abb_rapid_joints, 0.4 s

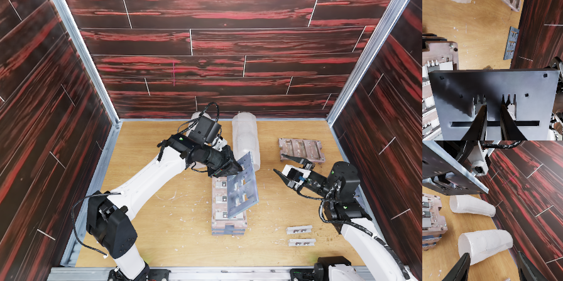R joints 4 53 33 10 -43 -49, 296 -173 261, 68 72 -14, 61 -44 67, 51. L joints -37 97 93 -51 36 -57, 280 -26 255, 2 -75 -66, 13 -65 75, 12. Camera -111 57 890, 63 0 -78, 0 -100 -1
T_ROB_R: MoveAbsJ [3.7,53.0,32.6,10.0,-43.4,-49.4], vmax, fine, tool0;
T_ROB_R: g_MoveTo 50.8;
T_ROB_L: MoveAbsJ [-36.5,96.6,93.0,-50.5,36.0,-57.0], vmax, fine, tool0;
T_ROB_L: g_MoveTo 12.0;

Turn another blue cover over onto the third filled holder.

T_ROB_R: MoveAbsJ [1.6,70.4,46.3,-8.4,-19.8,-32.1], vmax, fine, tool0;
T_ROB_R: g_MoveTo 51.0;
T_ROB_L: MoveAbsJ [-46.6,112.2,119.2,-85.4,-1.4,-49.8], vmax, fine, tool0;
T_ROB_L: g_MoveTo 0.0;
